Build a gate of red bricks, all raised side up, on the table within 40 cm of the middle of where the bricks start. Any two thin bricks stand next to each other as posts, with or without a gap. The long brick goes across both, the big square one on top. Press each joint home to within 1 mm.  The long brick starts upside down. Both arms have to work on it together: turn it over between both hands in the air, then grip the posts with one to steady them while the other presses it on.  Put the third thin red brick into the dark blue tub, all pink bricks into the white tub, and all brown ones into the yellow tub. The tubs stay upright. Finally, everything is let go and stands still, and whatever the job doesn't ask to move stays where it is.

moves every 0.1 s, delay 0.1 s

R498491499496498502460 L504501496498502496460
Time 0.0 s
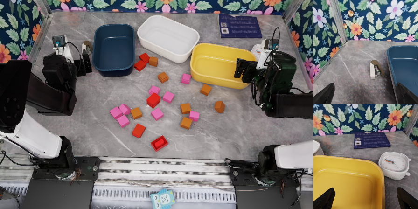C562 R586648375504539592600504494096 L424644381482520596598509516096

R497483497493496503460 L509501491495503493460
R486474492488493506476 L516501484491505488469
R478473486484492507495 L521502479488506484488
R467490476478491508500 L525509477485507482494
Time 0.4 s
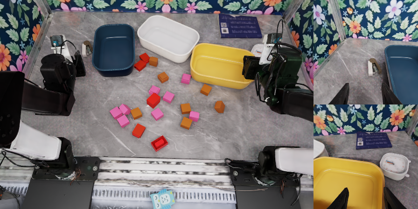C562 R585642375500543590600506497053 L425642379485524596599503514048

R461508468474491507500 L525518477481506482500
R463518467475492506500 L521521480481505485500
R466516466476494504500 L521517481482504486500
R467507468479496503500 L521510481483503486500
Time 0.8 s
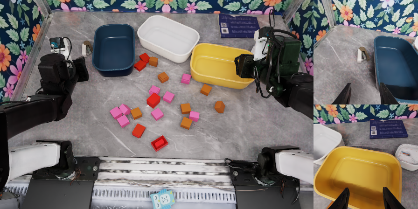C562 R573641368489560579599512505052 L432644372495539592599490510045

R468500472482497503500 L520505482485503487500
R470497472483498501500 L520504482485502487500
R471499471482499500500 L520505480484501488500
R472500472482499499500 L520506480484501488500
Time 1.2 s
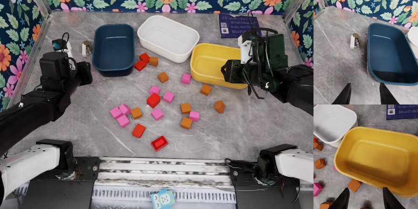C562 R561642360480573566598517510052 L437646366503552585598480509045

R472502472482500497500 L520503479484500489500
R473503471482501495500 L519503478484499489500
R473502471483501494500 L520502478484499490500
R474501471483501493500 L519501477483498491500
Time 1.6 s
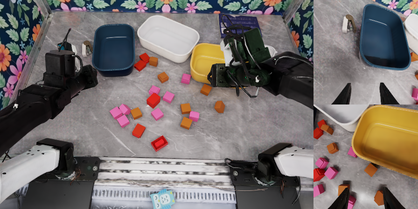C562 R548642352478583551598517514052 L444648360510564576595472512045

R475501471483502492500 L519501477483497492500
R475501471484502491500 L519500477483496493500
R476507472484501489500 L520502473481494494500
R478514472483501486500 L520504470478492495500
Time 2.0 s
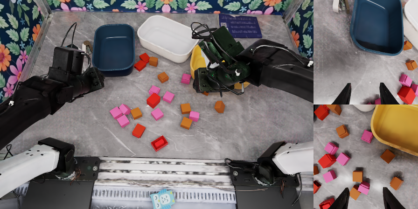C562 R534643343482593533598513516052 L452648352516576563593467517045

R487514479486501488500 L514503475482492497500
R496522487489502489500 L511504475482491499500
R503530494492502489500 L512504473482490501500
R502531497493501491500 L513502475484491502500
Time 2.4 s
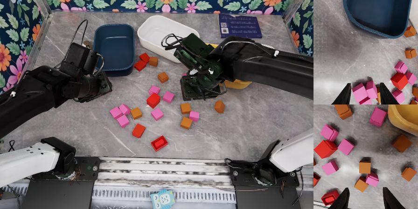C562 R530650338492598520599505515052 L459650344516587547591469527045

R501530500496500493500 L515501472483489504500
R500526502499500497500 L516501469481486506500
R501518502 L511500475485488506500
R501511501 L510501474485486508500
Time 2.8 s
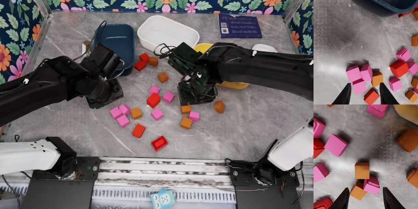C562 R530658338496599516599501515052 L467650337511593534591476535045

R501504501 L509501472486485510500
R502502501 L509500474488487510500
R503503499 L506504478490488510500
R504503499 L500507482492488510500
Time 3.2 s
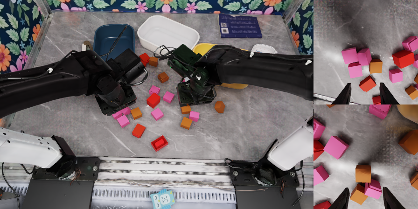C562 R529659338495598517599502515052 L473651330503598522588487545045

R504503499 L499509485493490510500
R504503499 L499507487495492509500
R503502499 L497505493498494507500
R502501499 L495504497499496505500
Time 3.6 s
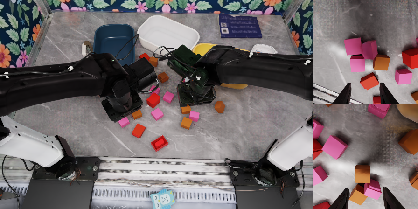C562 R530659338496599517599501515052 L476655325495599515585497552045

R502500499 L493504500500497504500
L493506501500498504500
L492508500500498504500
L491510499500499505500
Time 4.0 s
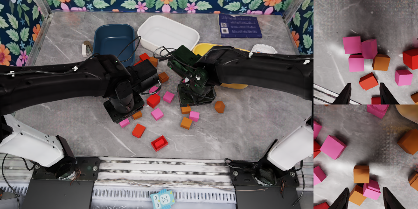C562 R530660338497599517599500515052 L476657325494599515584497554045

L491507499500499505500
L491504499500499504500
L491502499500499504500
L491502498500499505500
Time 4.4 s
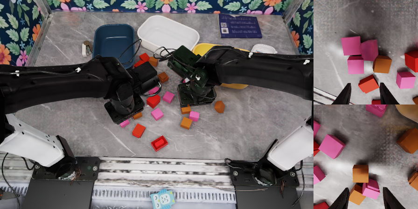C562 R530660338498599516599500515052 L476658325494599515584497554045

L491501498500499505500
L490501498500499505500
L491501498499499504500
L492502498499500504500
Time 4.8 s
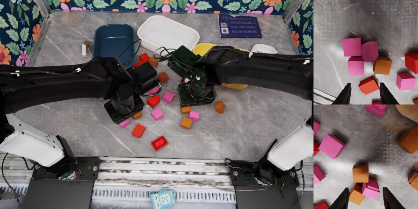C562 R530660338498599516599500515052 L476658325493599515584497554045

L494501498499500503500
L496501498
L498500499
hold
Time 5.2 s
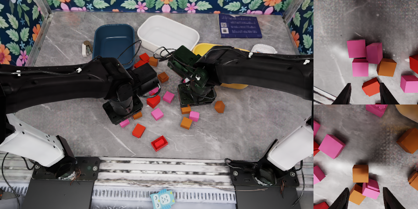C562 R530660338498599516599500515052 L474659325490598515584500554045

hold
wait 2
R495512501 L498510498
R491521502 L496517496
R490524503 L496518497
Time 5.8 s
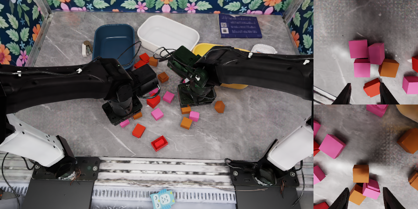C562 R530661338498599516599500515052 L473660324489598514584502554045

R492525505 L501516502
R493520507 L505514506502500497500
R494517507 L505513506502500498500
R495515507 L505511506502500498500
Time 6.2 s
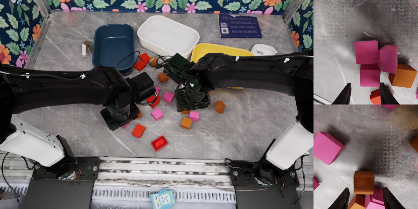C562 R528668338498599515599499516052 L471666323487598513584504554045

R496514507 L505509507502500497500
R497513506 L503509506502500497500
R499512506 L501509504
R500509505 L499510502
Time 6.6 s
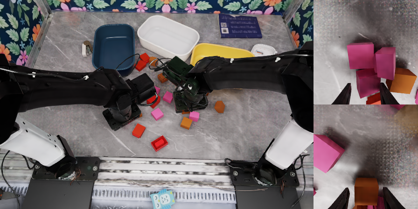C562 R527671339498599516599500516052 L472668324489598514583501555045

R500506505 L502509504
R500504504 L503508505
R500504503 L504505505
R501504503 L504503505
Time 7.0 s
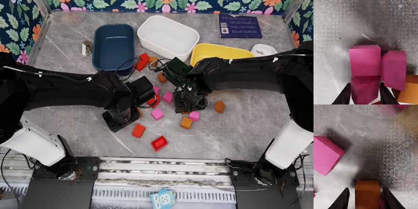C562 R527672339497599516599500516052 L471671324488598514583502556045

R501504503 L504501504
R501504503 L503501504
R501503502500501500467 L502501503
R501501502500501500467 L502501503
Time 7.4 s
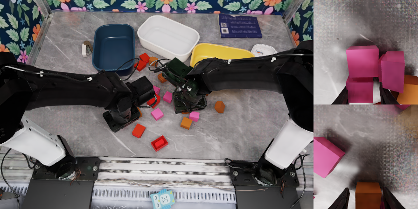C562 R527673339497599516599500516036 L471672324489598514583501555045

R501500501500501500483 L502500502
R501500500500501500489 L502500501
R501500500500500500489
R501500500500500500489
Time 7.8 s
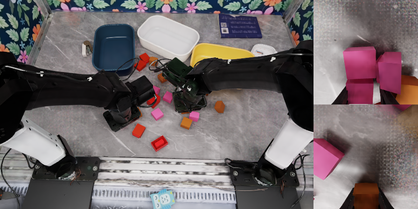C562 R527673340497599516599500516031 L472672325490598515584501555045

L500500500500500500474
L500500500500500500474
L500500500500500500486
L500500499499500501489
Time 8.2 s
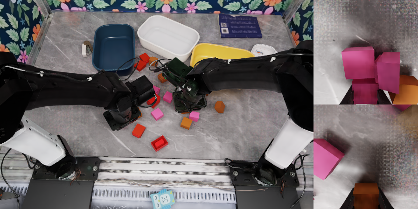C562 R527673340497599517599500516031 L472672325490598515584500554031

L500500500499500501489
L500500500500500500489
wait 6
R501486500 L499485499
R501472499 L499471499
R501449499 L499447499500504499490
R497427501501498501490 L501429501502508496490
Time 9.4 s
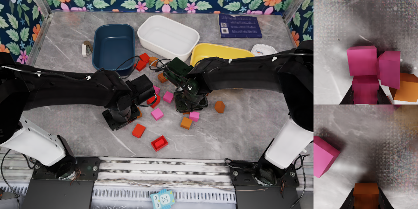C562 R528671339499599515599499515031 L471668325489598514584501554031

R503423515502497502490 L501424506503514495490
R515431523500495500490 L500429509502519496490
R526459528498495497490 L503454518501519498490
R526479527496493497490 L508475526501518499490
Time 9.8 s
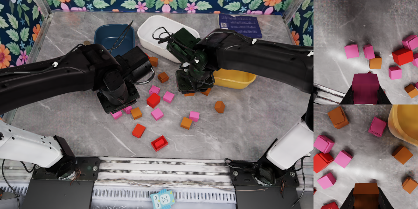C562 R529650348496598520599502514031 L474646330499598521589491544031

R520492526496491498490 L512491532501517499490
R510497519496491499490 L513496526501514499490
R506495523498491501490 L518493531503514496490
R506492527499491502490 L523490537506514494490
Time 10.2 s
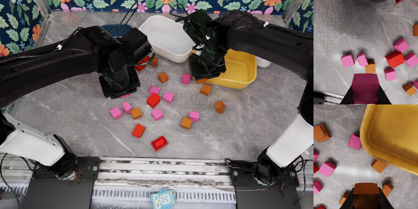C562 R540648357500599517599497516031 L476644338499598519595495531031

R509491535499491502490 L526490545507514493490
R506493528499492502490 L523491537507511494490
R506494527499492502490 L524491537507512494490
R506494528499492502490 L524490540508512494490
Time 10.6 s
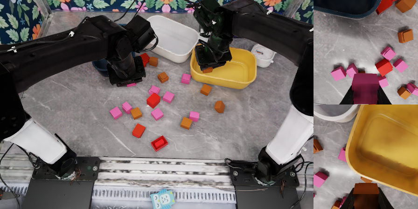C562 R545648367500599517598497517031 L480644348503598522597492522031

R507493535499492503490 L527489548509513493490
R506493529500493503490 L523490539508511494490
R505500524499492503490 L523489539508512494490
R503507522499491503490 L524488541509512494490
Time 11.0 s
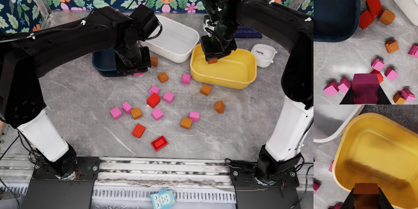C562 R551648378500599517598497519031 L485644359507597525599489512031

R503512528499491503490 L526488548510513494490
R501509524500493503490 L523489539509511495490
R495514518501493504490 L523489539509511495490
R489520511502493504490 L524488541510512495490
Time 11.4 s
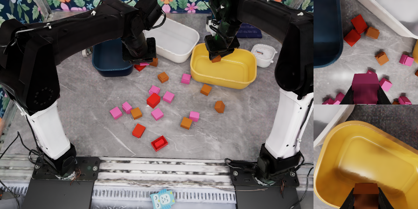C562 R556654384500599514597497523031 L491644371512595528599488500031

R487529509502493505490 L526488549511512495490
R488528505501494504490 L522489541510510495490
R488524505501495504490 L522488540510511496490
R488518507503496504490 L523487541510512496490
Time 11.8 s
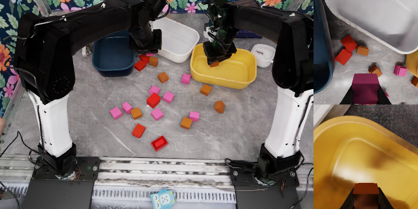C562 R556663384499599514597497526031 L496645382516593532599487490031

R488518508503497504490 L526486548512512496490
R489515506502497504490 L521488539510510496490
R489514505501497504490 L521489538510510497490
R489511504501497504490 L522488541511511497490
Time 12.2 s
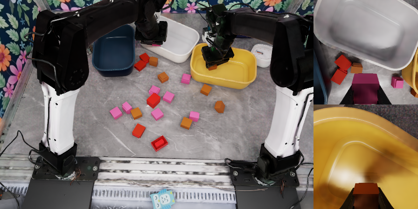C562 R555668385499599515596497526031 L501644394520591537597487480031

R489511504501497504490 L525487548512512497490
R490510503500497503490 L519489538510510497490
R490507502500497503490 L518492536510511498490
R490503502500497503490 L519493537510512499490
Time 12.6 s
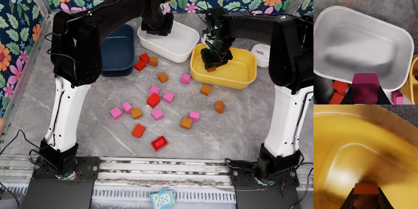C562 R555671385498599516597497526031 L507644406523588542595489470031

R490501502500497503490 L523493545513513499490
R490500501500497503490 L518495534510510499490
R490500501500497503517 L513510521510511501490
R491500501500497503517 L510521515511512501490
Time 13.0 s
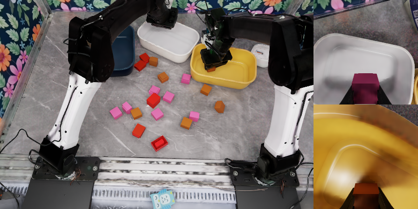C562 R555671386498599516596498526033 L511645416526584547592493461031

R494500502500498503512 L512527517514513501490
R496499502 L513517519515511498490
R497498502 L515499523517508494490
R498497502 L515494522516506493490
